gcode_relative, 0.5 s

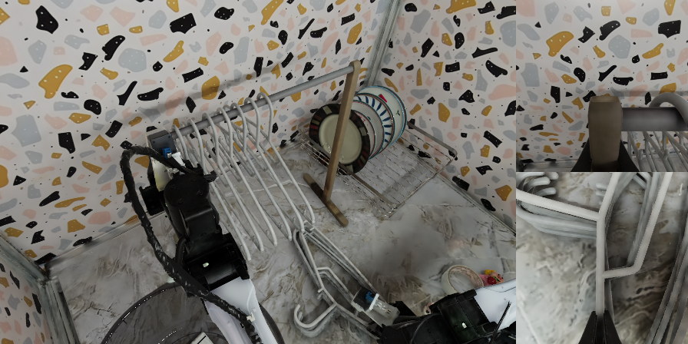R 172 -11 49, 46 14 -87, 32 -95 2, 6. L 568 250 416, 100 -7 -1, -7 -100 -1, 17. Camera 134 338 870, 52 -37 -77, -56 -83 1

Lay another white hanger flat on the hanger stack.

T1 G91 G1 X-0.8 Y0.3 Z3.0 A0.1 B-0.1 C0.0 S20.7
T2 G91 G1 X0.0 Y0.0 Z0.0 A0.0 B0.0 C0.0 S0.0
